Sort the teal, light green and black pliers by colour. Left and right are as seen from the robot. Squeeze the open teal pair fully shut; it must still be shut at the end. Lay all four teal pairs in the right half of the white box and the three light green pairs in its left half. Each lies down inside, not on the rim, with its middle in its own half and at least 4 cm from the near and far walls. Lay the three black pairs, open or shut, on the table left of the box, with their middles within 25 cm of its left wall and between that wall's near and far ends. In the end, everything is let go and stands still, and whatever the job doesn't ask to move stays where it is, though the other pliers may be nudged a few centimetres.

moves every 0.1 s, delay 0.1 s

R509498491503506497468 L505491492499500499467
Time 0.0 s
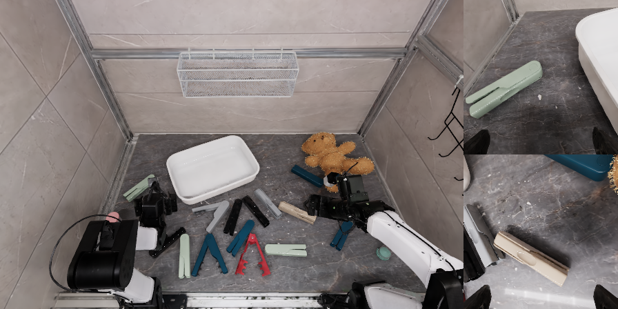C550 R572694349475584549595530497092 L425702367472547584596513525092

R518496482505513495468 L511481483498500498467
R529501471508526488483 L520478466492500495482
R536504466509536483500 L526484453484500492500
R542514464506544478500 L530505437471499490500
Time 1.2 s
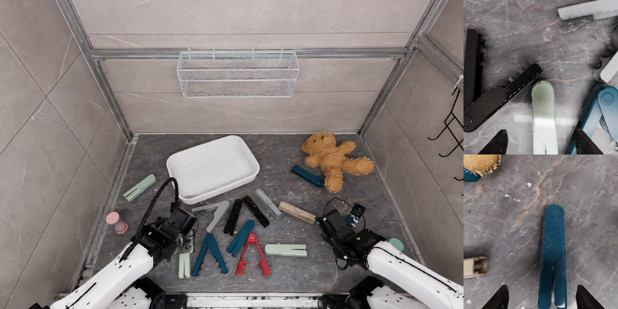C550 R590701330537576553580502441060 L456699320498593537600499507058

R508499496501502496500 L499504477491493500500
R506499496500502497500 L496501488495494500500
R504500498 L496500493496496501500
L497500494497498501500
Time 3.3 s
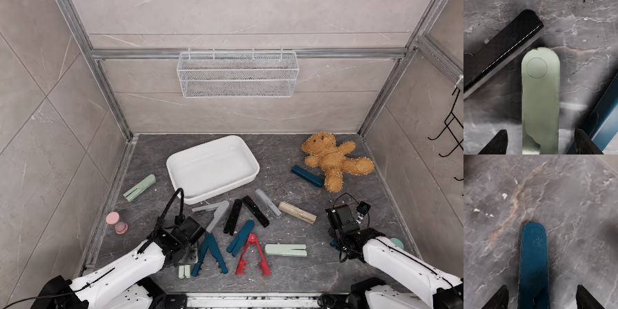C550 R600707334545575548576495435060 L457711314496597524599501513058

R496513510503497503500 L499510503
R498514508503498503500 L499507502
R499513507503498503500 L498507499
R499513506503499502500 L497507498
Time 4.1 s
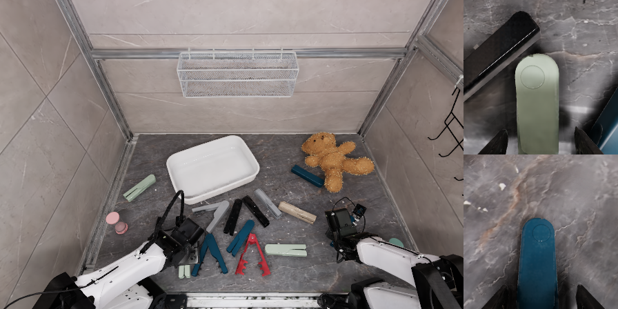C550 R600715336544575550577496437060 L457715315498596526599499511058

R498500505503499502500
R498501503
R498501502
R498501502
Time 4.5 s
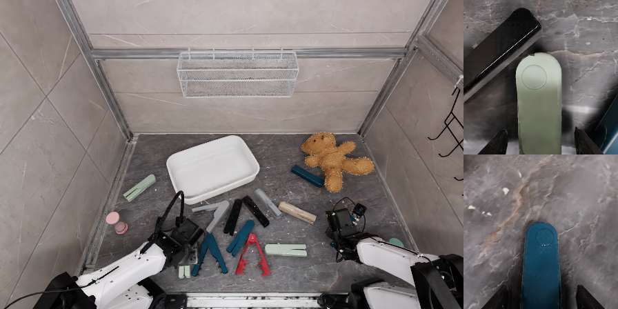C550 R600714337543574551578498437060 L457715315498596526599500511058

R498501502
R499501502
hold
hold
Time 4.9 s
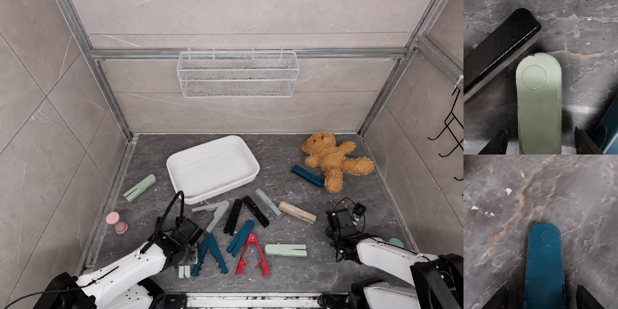C550 R600715338542574552578500437060 L457715315498596526599500511058

hold
hold
R500500499499500500460 L500500500500500500460
R500500499499500500460 L500500500500500500460
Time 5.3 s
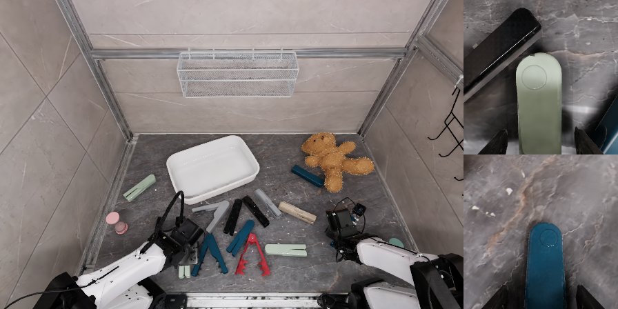C550 R600715338542574553578500438051 L457715315498596526599500511049

R500500499499500500473 L500500500500500500474
R500500499499500500486 L499500499500500500484
R500500499499500500486 L499500499500500500484
R500500499499500500486 L499500499500500500484
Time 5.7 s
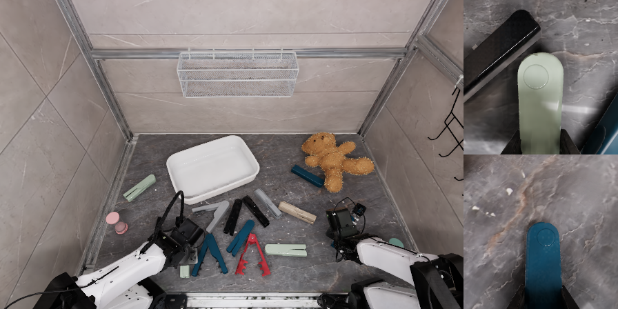C550 R600715338542574553578500437030 L457715315498596527599499511030

hold
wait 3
R500488500500500500490 L500489500
R500475500501500501490 L500478500
R492453507502498500490 L501455506501499500490
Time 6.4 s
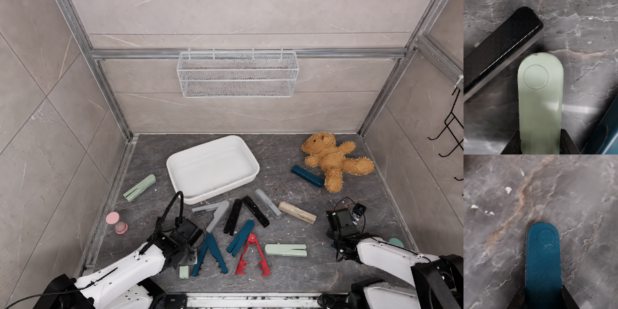C550 R600714337542575551578499438030 L456715315497597526599500511030

R485436516502496499490 L502435513502498500490
R472432524499491497490 L499432533501495502490
R464437526496488495490 L493441546498493506490
R455453530494484492490 L489454558495492509490
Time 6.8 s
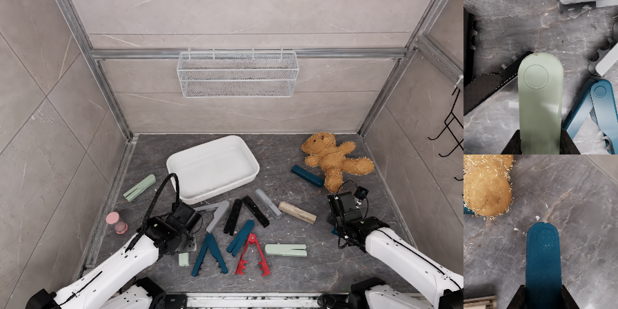C550 R593694345537574557582503443030 L457696322498595530599497515030

R450465535493482490490 L490462564495492510490
R443480542495479489490 L490466571497492510490
R439487548498477489490 L489465575500491510490
R435492552500475490490 L488477578499490511490
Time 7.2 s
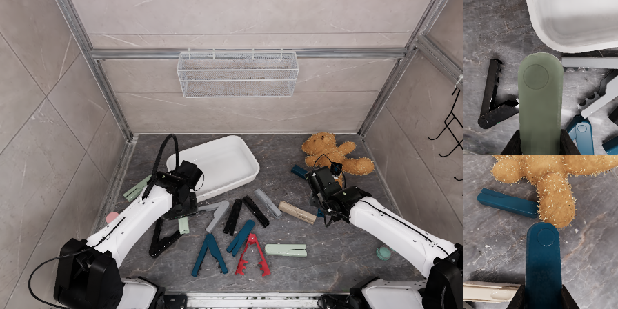C550 R576684356530576557592493462030 L455685344488597522596506526030

R432492556502473490490 L487488578498490511490
R427490561505471492490 L486506577497490511490
R423489562506470494490 L486518575496491510490
R421489562506470494490 L488540560497493508490
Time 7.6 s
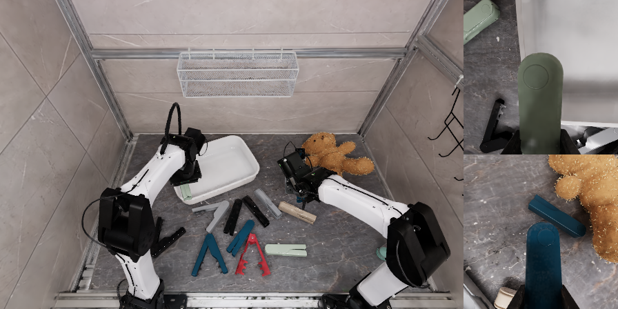C550 R556685372523577560597481488030 L454683371478596518592514536030

R420489561506470494490 L490556546498495507490
R419490560507471495490 L491560527500497505490
R419492558507472495490 L493558524503498504490
R419495557507474496490 L493546518505499503490
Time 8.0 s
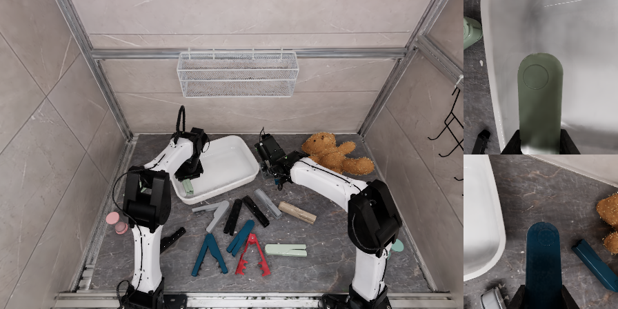C550 R534684391510575566595474515030 L451701382473596510590521539030

R419499555506477496490 L493537516505499502490
R431530544503481496490 L495522514506499502490
R442560534500485495490 L495512513507500502490
R463577519498491495490 L497506511506500502490
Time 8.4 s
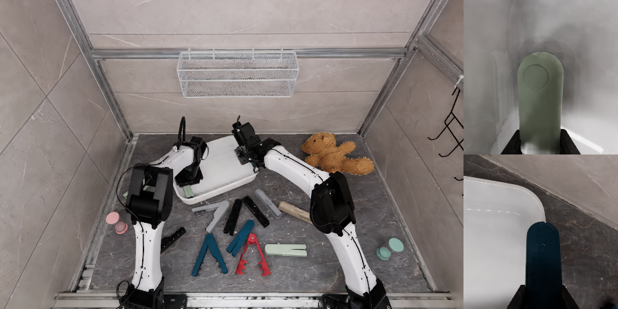C550 R512687409498571570589470533030 L449711384473596511589520540030

R474576515500494498490 L497503509504500502490
R485551510503497501490 L497499509504500502490
R488527513507498505490 L497499507503500503490
R489506514509498506490 L498499506503500503490
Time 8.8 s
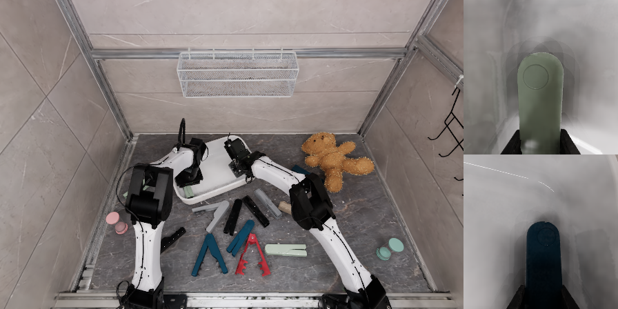C550 R508712411500576565585466540030 L449713385473595513590519540030

R492502512508498506490 L498499506502500503490
R492501508506499504490 L498500505
R494501505504499503490 L499500503
R495500504503499503490 L500500503
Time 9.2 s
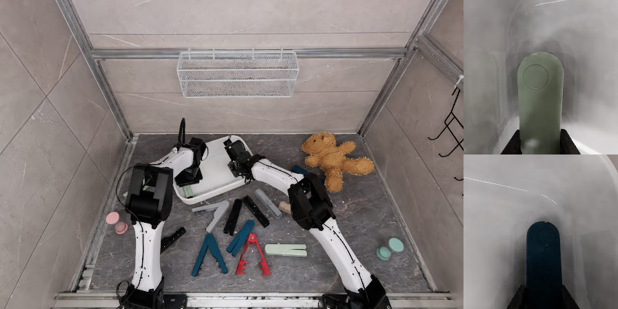C550 R507713413496573568586467540030 L449713386472595515589520541030

R495500504503499503490 L501501503
R495500504503499502490 L501501502
R496500503503499502490 L501501502
R496500503502500502490 L501500502
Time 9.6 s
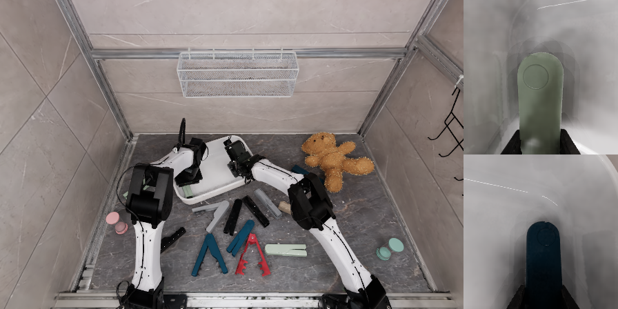C550 R506713414495572569586467540030 L448713386471594515589521541030

R497500502 L501499502
R498499501
R498499501
R498499501
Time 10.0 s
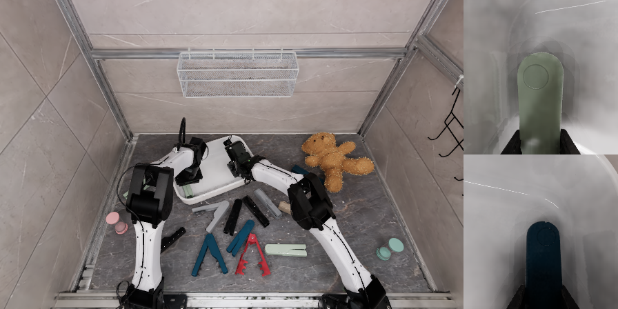C550 R506713414495572570586468540030 L448713387471594516589521541030

R498499501
R499499501
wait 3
R499500501501500500514 L500500499500499499514
R500500501500500500511 L500500499500500499510
R500500501500500500508 L501500499500500500507
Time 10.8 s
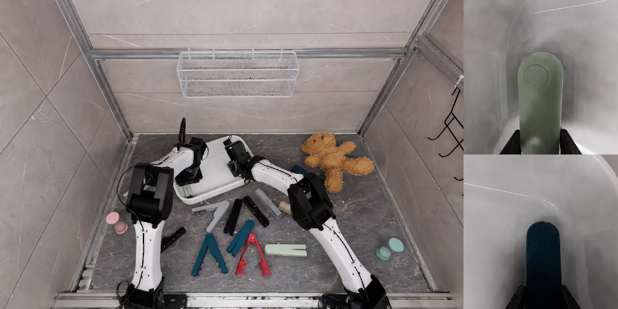C550 R506713414494571570586468540036 L448713387471594515589521541036

hold
hold
hold
hold
R497478497501500501500 L503483499501500499500
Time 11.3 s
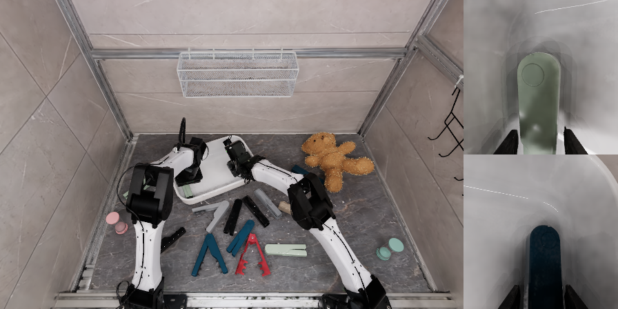C550 R505712414494571570586468539040 L448713387471594515589521541039

R494456494503500502500 L506466499503500499500
R503435486503500502500 L502440498503500499500
R512414479503500502500 L498417496504500499500
R535406474502498501528 L473415493504512497520
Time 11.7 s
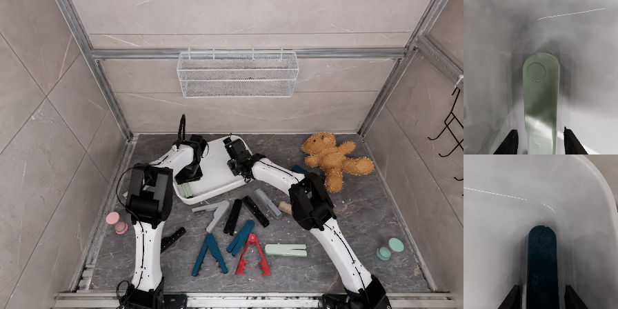C550 R506708413494571570586468540040 L449706387471594516589521541039

R555413471501496499528 L448427486503525496520
R575445468497491494515 L431460481500540495511
R589473472494489490500 L428488482498550494500
R592495473492485486500 L442519489496560491500
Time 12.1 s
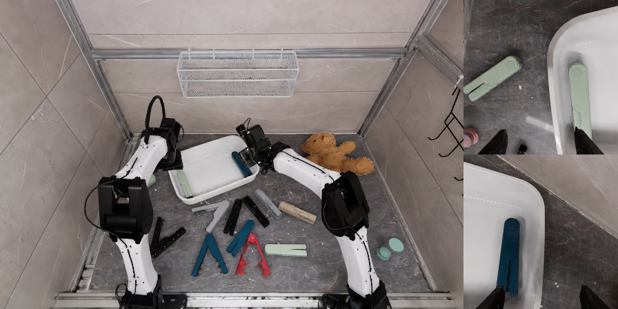C550 R522684405492571570585467542067 L431685384478595524596516525059

R585501472493482486500 L455535497496567488500
R577506468494479486500 L459538500498568487500
R572508466496478487500 L458540499499568486500
R568512467499479488500 L465528500502556489500
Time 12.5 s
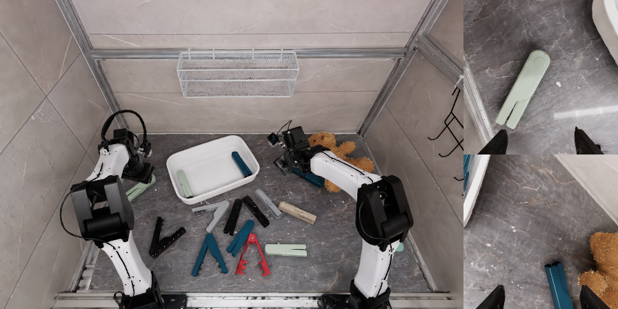C550 R554689396497580560574461555067 L409696380501598520596505473059

R566516468500480490500 L473512501505545491500
R552518474500483492500 L492499501506530493500
R538516481501486495500 L505494503505520494500
R516506490502489498500 L512496501503512494500
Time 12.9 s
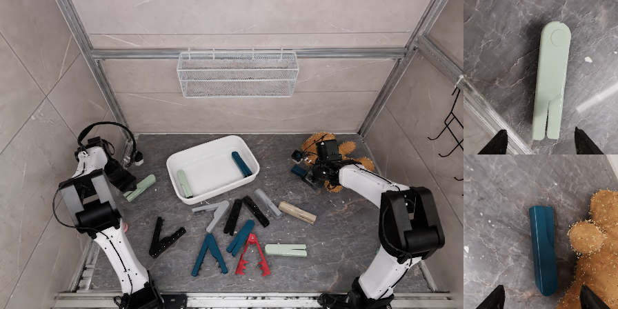C550 R578698386499584554563459566067 L396702380513598518580501440059

R501497494503491500500 L511498501502507495500
R495489498504493501500 L510498502502504495500
R495489498504495501500 L509498502502503495500
R496490496503497501500 L508498502501502496500
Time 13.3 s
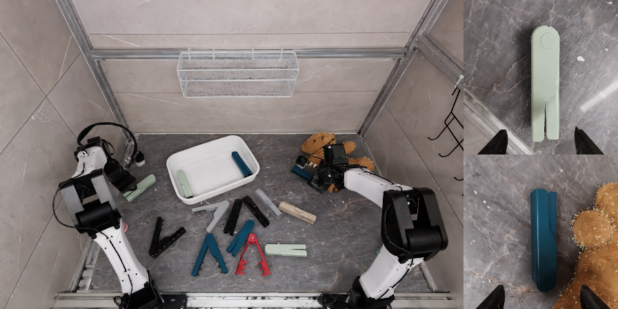C550 R581700385497584554558458569067 L397702380516597518575500434059

R497491495503497501500 L505499501501501497500
R498493495 L503499501
R498496497
hold
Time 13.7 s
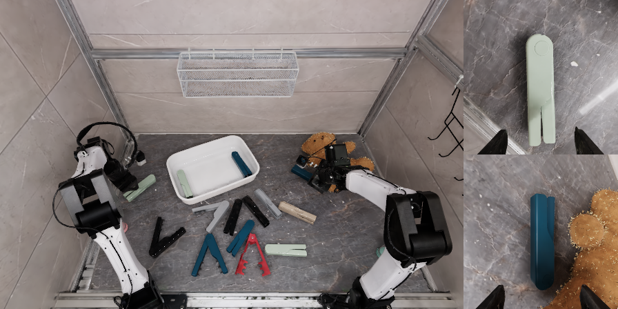C550 R580698385495582556557456569067 L399701380519596519574498433059

R500502499
R501502499
R501502499
hold
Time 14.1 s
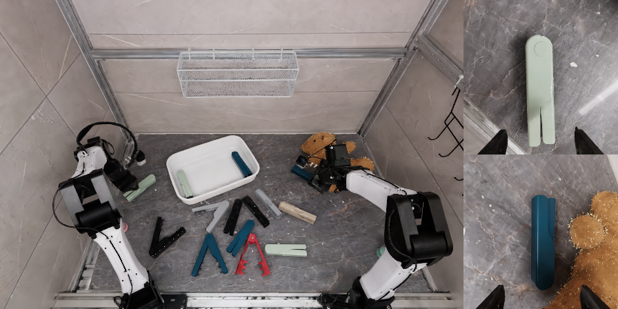C550 R580698384494582556557456570067 L399701380519596519574498433059

hold
hold
R500512509494501502482 L505514508498499500500
R499524518488502504482 L511528516498497500500
R498530524485502506491 L511534515498497500500
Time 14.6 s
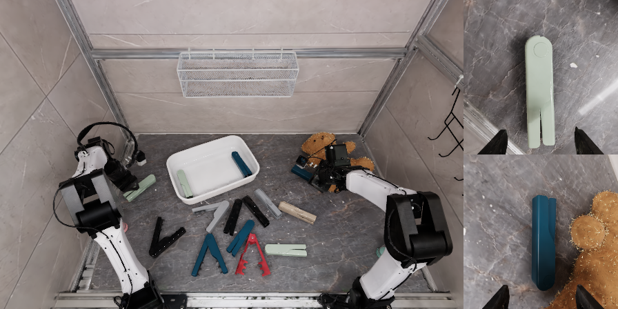C550 R580698386494583555556457571055 L400703381520596518574497433059

R500533521484503507500 L507533511499497501500
R502532510487503505500 L500525504500497501500
R502530505490502504500 L497522501501497502500
R501529502493502502500 L497516501501497502500
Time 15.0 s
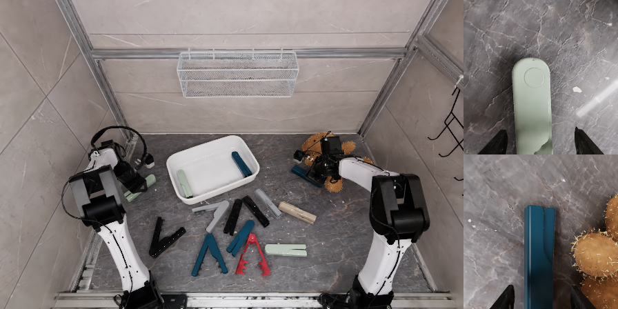C550 R580706393490588547559467574050 L404712384521596516574495433059

R502528503495502502500 L497510501502498502500
R503519506498502501500 L495505502502498502500
R503510508 L496504500501498502500
R503506507 L496503499
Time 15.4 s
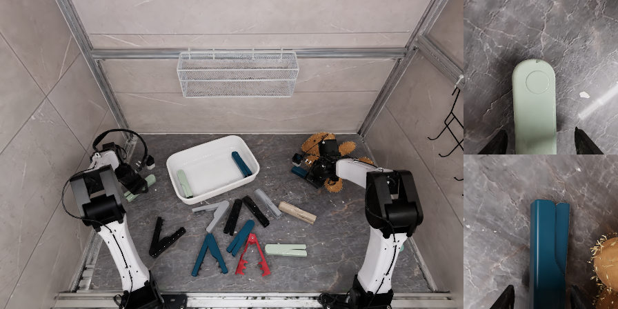C550 R580712394490589544559470575050 L404714385520596518574497433059

R502506505 L497503497
R502507504 L497503497
R502507504 L497502497
R502507504 L497500499
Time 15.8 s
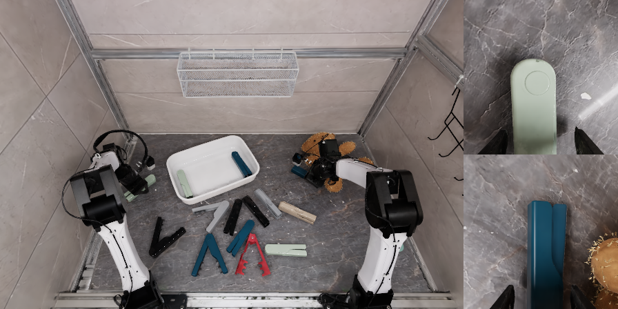C550 R580712394490589545559470574050 L404715384520596518575497434059

R502507504 L497499500
R502506502 L498498500
R501504501 L499498500
L500497500
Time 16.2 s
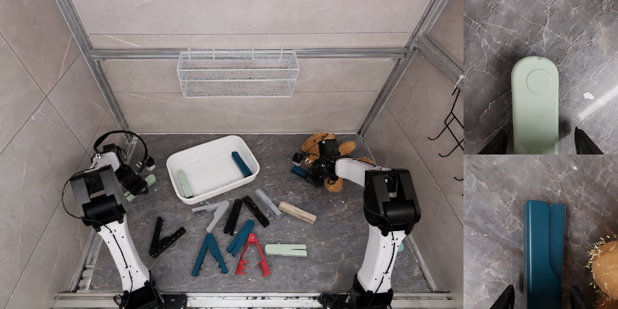C550 R580713395490589544560470574050 L404716384519597518575497434059

L500497500
L500497500
R500501498 L500498500
R500501498 L500498500
R500501498 L500498500
R500501498 L500497501
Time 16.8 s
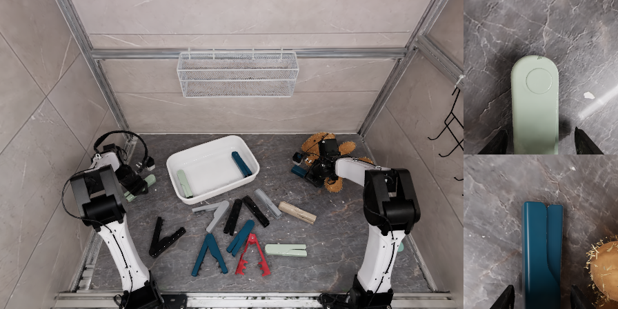C550 R580713395490589544561471574050 L403716384519597518575497434059

L500497501
L500497501
L500498501
L500497501
L500498501
L500498500
hold
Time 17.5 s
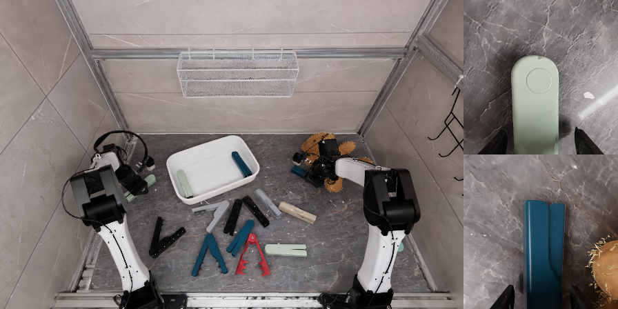C550 R580713395490589543561471574050 L403716384519597518575497434059

hold
hold
hold
hold
R500501500501500500464 L500500500500500500460
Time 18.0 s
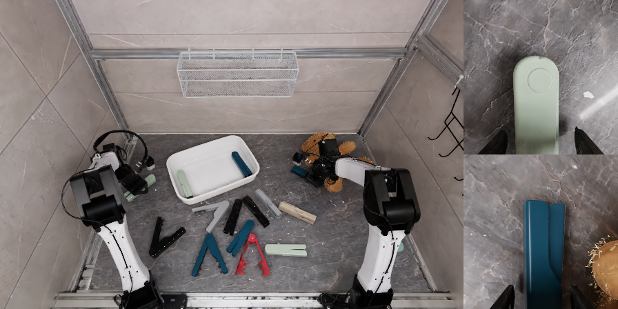C550 R580713395490589543561471574050 L403715384519597518575498434059

R500500500501500500464 L501500500500500500460
R500501500501500500481 L501501500500500500473
R500501499500500500483 L500502499499500500485
R500501499500500500483 L500502499499500499485
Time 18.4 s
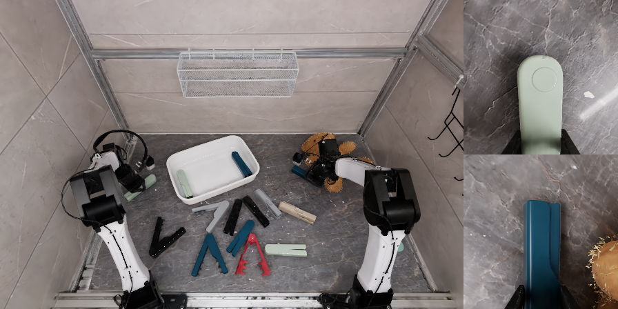C550 R580713395490589544561471574032 L403715385518596519575498434030

R500501499500500500483 L500502499499500499485
hold
hold
R496484498502500500490
R491467497503500501490
